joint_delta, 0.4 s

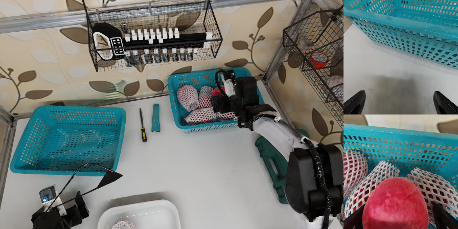R joints -1 130 99 -9 -3 -3, 615 -302 91, 76 5 -65, 6 -100 0, 88. L joints -6 88 19 33 -15 -6, 353 312 49, 82 17 -55, 17 -98 -5, 94. Camera 146 -1 791, 52 -10 -85, -20 -98 0

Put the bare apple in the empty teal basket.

R502507512503500501481 L498491503488498499500
